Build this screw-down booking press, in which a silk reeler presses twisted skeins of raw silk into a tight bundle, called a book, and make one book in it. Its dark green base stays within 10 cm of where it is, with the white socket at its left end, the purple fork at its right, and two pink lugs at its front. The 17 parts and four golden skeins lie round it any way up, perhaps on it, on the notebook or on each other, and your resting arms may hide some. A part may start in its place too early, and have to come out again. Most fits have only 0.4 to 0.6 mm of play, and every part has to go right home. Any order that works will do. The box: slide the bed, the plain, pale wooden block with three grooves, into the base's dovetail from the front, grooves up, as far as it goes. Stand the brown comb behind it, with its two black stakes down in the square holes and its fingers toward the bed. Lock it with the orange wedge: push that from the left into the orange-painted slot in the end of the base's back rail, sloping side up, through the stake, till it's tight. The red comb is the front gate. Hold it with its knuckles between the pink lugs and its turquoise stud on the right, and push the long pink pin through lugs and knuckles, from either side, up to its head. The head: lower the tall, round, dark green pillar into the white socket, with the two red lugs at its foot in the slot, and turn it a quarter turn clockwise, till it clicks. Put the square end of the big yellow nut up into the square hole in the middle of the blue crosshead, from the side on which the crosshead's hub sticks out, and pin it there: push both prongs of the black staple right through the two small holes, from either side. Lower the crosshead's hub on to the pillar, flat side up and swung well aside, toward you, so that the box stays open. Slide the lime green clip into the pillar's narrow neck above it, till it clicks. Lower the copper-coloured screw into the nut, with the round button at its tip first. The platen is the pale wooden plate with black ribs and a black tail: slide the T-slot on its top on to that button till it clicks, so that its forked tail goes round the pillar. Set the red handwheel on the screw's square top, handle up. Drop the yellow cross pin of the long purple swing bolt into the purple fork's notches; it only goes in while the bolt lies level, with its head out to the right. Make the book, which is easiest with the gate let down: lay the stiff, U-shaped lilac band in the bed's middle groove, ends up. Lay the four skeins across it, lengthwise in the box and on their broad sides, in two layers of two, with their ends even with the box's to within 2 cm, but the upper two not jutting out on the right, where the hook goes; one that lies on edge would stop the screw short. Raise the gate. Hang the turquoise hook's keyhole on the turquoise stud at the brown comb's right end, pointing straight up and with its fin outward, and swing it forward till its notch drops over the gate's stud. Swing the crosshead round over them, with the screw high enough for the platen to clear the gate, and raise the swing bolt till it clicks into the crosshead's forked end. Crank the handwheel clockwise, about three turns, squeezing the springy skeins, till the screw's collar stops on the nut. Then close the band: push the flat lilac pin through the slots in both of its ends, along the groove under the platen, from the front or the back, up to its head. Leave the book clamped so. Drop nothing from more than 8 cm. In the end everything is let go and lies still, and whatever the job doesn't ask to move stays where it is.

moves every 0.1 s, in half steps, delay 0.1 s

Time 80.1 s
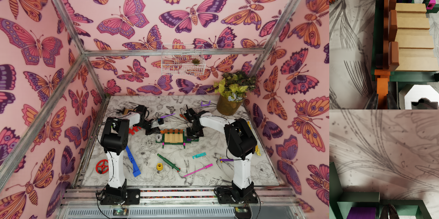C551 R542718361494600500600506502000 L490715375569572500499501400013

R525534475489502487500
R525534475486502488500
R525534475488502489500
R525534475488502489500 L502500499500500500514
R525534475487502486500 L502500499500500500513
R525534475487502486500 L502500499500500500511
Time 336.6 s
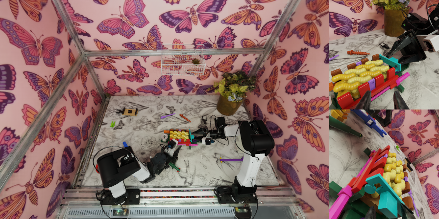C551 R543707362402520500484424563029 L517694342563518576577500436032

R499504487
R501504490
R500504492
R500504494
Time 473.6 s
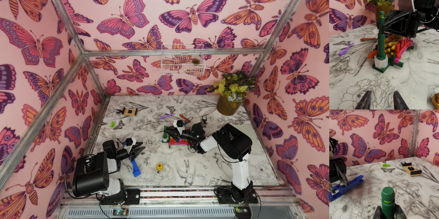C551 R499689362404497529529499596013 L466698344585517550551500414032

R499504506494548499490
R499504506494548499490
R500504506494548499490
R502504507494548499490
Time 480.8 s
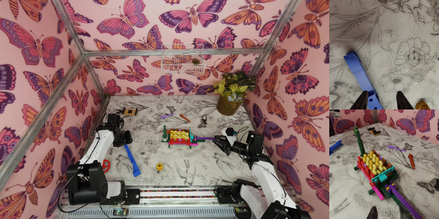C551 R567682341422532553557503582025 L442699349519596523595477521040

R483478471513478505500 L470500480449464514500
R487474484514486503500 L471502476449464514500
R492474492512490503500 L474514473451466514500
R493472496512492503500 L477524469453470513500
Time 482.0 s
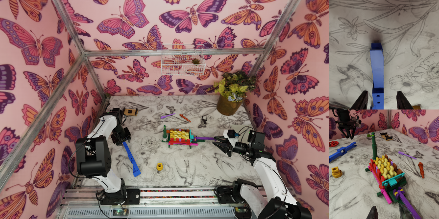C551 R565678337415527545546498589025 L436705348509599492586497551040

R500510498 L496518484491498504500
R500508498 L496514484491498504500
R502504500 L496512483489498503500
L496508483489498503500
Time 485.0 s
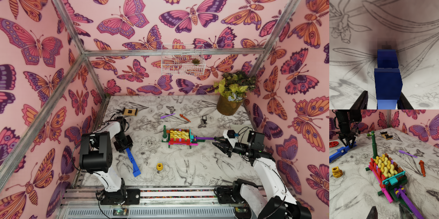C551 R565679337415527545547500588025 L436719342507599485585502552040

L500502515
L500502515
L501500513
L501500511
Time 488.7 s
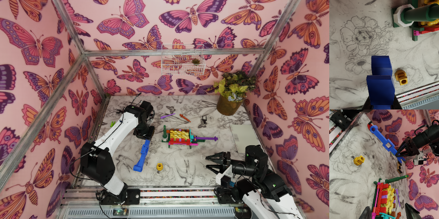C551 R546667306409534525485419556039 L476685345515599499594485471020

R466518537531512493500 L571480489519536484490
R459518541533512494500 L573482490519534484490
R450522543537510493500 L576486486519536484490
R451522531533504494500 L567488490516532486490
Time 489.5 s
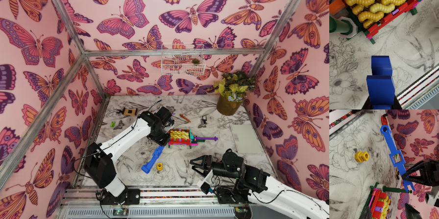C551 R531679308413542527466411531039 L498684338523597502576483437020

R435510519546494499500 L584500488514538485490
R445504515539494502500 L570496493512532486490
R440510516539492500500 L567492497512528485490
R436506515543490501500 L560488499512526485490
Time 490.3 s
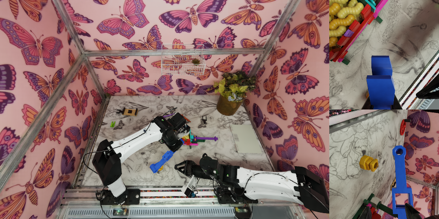C551 R514692309417549528450414501039 L513687333528596501558484420020

R451480514522496512500 L514486510505506489490
R458466512519498515500 L514486510505504489490
R462460513514500518500 L513488507504504491490
R465464509510500517500 L509490504504502493490
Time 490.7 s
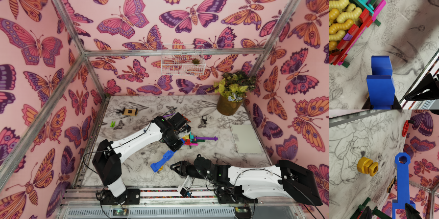C551 R509695311417548529448415494039 L514686333530595502556484419020

R468472510509500515500 L506492501
R469474509507500512500 L502492500
R471474509507502512500 L500494500
R471474509505502514500 L498494500
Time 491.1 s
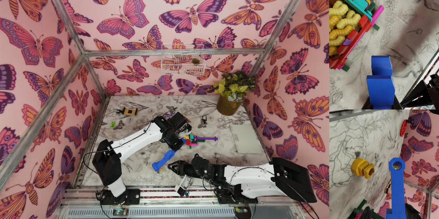C551 R506695312417547530449414492039 L516686334532595502555484418020

R475476508505502514500 L498494500
R480476505505502512500 L498494500
R484472504505500512500 L498496500
R485470502505500512500
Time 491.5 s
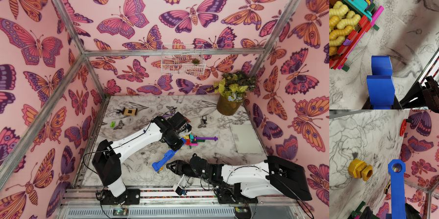C551 R504695312417546530449414492039 L516685334532595503555483418020

R487472503505500512500
R489474503503502511500
R489478501504502509500
R491484502502500507500
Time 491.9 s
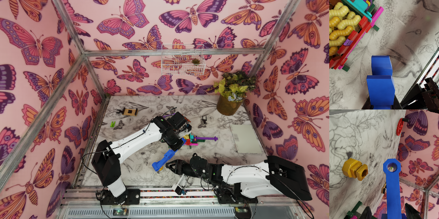C551 R503693313415543530452413491039 L516685334533594503555484418020

R496492501
hold
hold
R502504500
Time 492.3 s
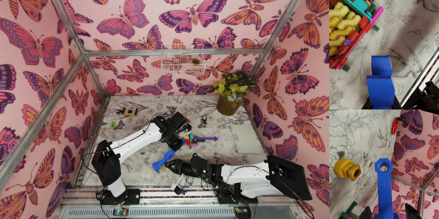C551 R502691313414541531455412490039 L516685334533594503555484418020

R502504500
R502504500
R502504500
R502504500
R502504500
R502504500
R502504500
R502504500
R502504499
R502504499
R502504499
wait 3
R490510506
R479516509499498498500
R479512509
R472496511
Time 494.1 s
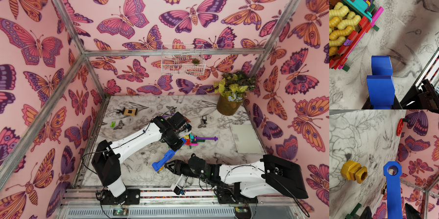C551 R502696313416545530451414491039 L516685334533594503555484418020

R466480510504496509500
R465482509504496509500
R472482505502496509500
R476482506504496509500
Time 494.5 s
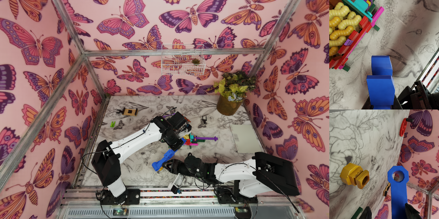C551 R499697314416546530450414492039 L515685334532595503555484418020

R473482508504498509500 L501500496
R471484509504498509500 L501500494
R470484511504498509500 L503500495
R474482512504498509500 L503498495
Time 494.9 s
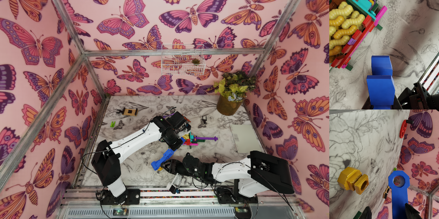C551 R497698314416546529450414492039 L514685335531595504555486418020

R479480511504500507500 L506498493
R483476510504502507500 L508496492
R484476513506502508500 L508496492
R486476513506502508500 L508496494
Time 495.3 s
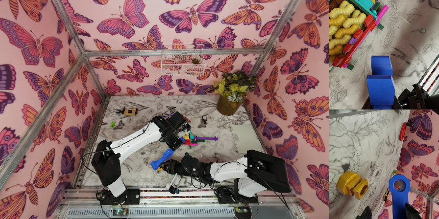C551 R495699314415546527450414491039 L514685335530595505555486418020

R486476513506502508500 L508496494
R486476513506502508500 L508496494
R486476513506504508500 L510496494
R488476514504504507500 L510496494
R490476514504504507500 L510496494
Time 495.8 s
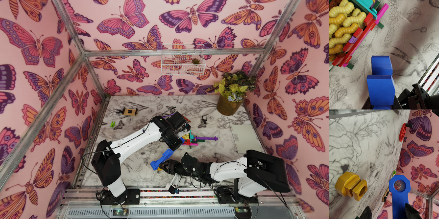C551 R495699314415546526450414491039 L514686335530595504555486418020

R490476514504504507500 L510496494
R498474510504504507500 L510496494
R504470509504504507500 L510496494
R509468506504504507500 L510496494
R509468506504504507500 L510496494
R513470505504504509500 L510496494
R517478504502504507500 L505498497
R522484495 L493500513507504504490
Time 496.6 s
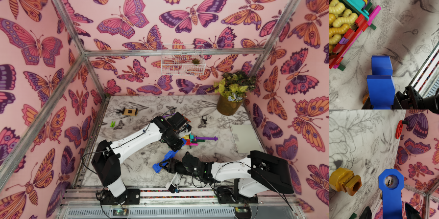C551 R495696315414543528453413490039 L516685332534594499556479420020

R525492490 L487502519511502507490
R521498489 L487504519510502509490
R517500492 L487504517510502509490
R512502493 L490502514509502506490
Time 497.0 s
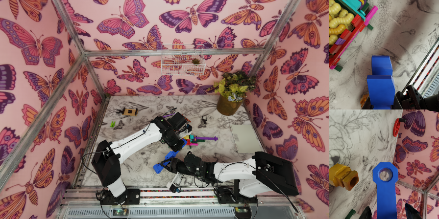C551 R497694315414542529454412490040 L517685332535594500555479419020

R512502493 L493502511505502505490
R512504493 L497500505
R512504493
R512506493
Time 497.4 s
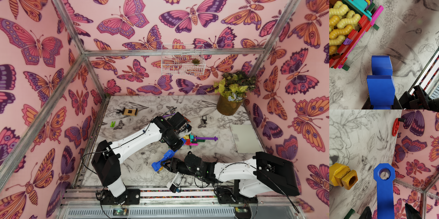C551 R497693315414541529454412490040 L515685333532595503555484418020

R510508494
R505508497
R502504499 L500504498
L502504499
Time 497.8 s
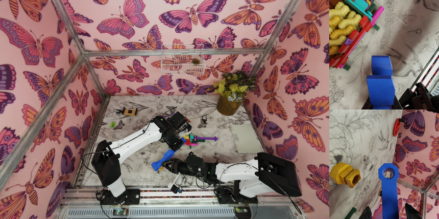C551 R498694314414542529454412490040 L515685334532595503555484418020

L502504500
hold
hold
hold
hold
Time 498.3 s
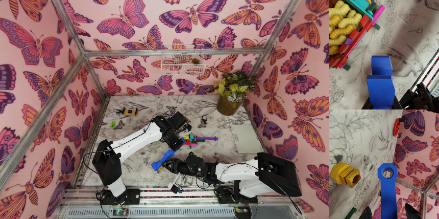C551 R499694314414542529454412490040 L515685334531595503555484418020

hold
R494504500
R489504503
R484506504
R480508507
R473504508
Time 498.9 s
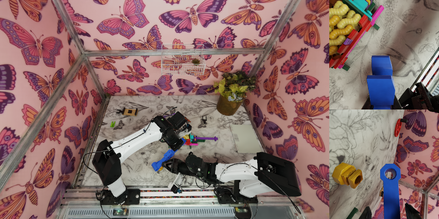C551 R499695314415543529452413490040 L515685334532595502555484418020

R468494510
R464488511504500507500
R466486512504500507500 L501500496
R470484511504500507500 L503500495
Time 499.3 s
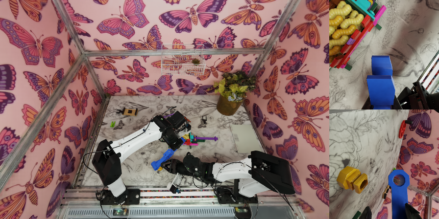C551 R497698314415545528451413491040 L515685335531595503555485418020

R475480510504500507500 L504498493
R477480509504502507500 L504498493
R477480511504502507500 L504498493
R477480511504502507500 L504498493
R479480511504502507500 L504498493
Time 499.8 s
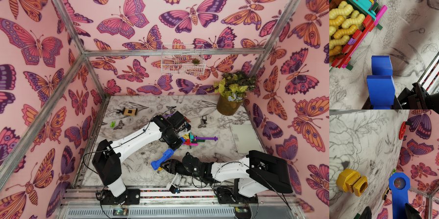C551 R496698314415545527451413491040 L514685335531595504555486418020

R481480510504502507500 L506498493
R500500500500500500500 L508498492497500495490
R500500500 L510496492497500495490
L510496492497500495490
L510496492497500495490
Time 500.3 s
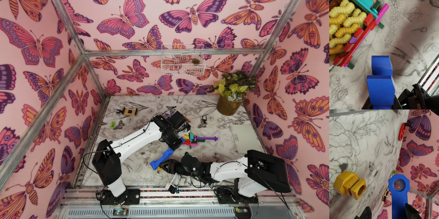C551 R495698314415546526451413491040 L514685335529595504555487418020

L508496494497500495490
R508490502501502502508 L508498494497500495490
R514478503503504505508 L508498494497500495490
R520468503504504507500 L508498494
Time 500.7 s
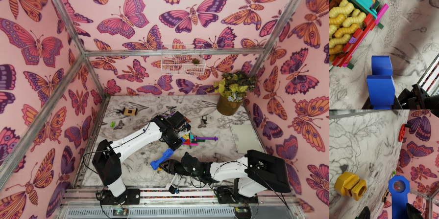C551 R495699314415546525451413491045 L514685335530595504555486418020

R526458505508506510500 L503498495
R525478500505504505500 L487502509505502503490
R522500495 L478506521510500509490
R513504497 L477508519512502511490
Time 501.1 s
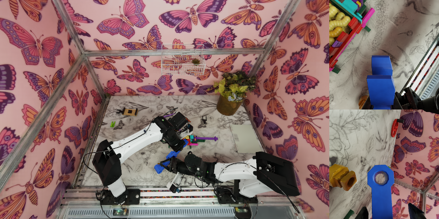C551 R497693315413541529455411490047 L518684331536593498554477419020

R511504497 L477508519512500511490
R512504495 L480506515510500509490
R512504495 L485504509506500508490
R510506494 L491502504
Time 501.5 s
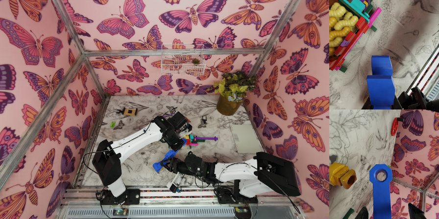C551 R497693315414540530455411490047 L516685333533594502555482418020

R505506497 L496498499
R502506499
L500496498
L502498499
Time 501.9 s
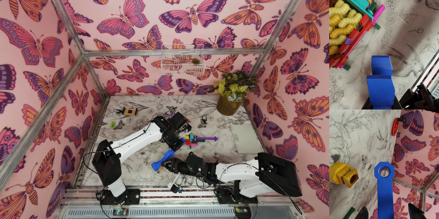C551 R498693314414541530455411490047 L515685334531595503555485418020

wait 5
R496506501
R491508502
R487512503499500498500
R481512503
R476506504
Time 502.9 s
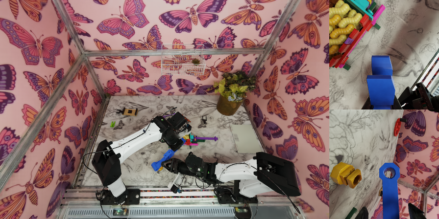C551 R498695315414543529453412490047 L515685334531595503555485418020

R471496507
R466488510502500507500
R466490510500500506500
R471486507500500506500
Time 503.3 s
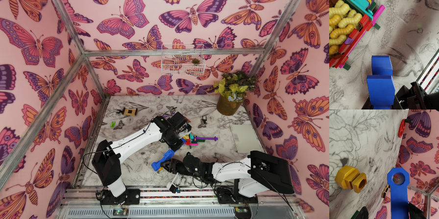C551 R497698315415545529451413490047 L515685334531595503555484418020

R478484505500500506500
R483482502500500506500
R483484502500500506500
R483484504500500506500
R483484504500500506500
